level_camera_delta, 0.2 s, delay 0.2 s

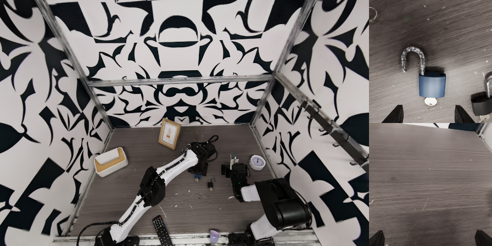R 280 819 438, 15 48 87, 99 -14 -9, 95. L 63 817 388, 2 100 8, 97 0 -26, 57. Camera 877, -1 72 70, 100 2 0

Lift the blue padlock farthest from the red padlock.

R500500500 L504525502501501500499
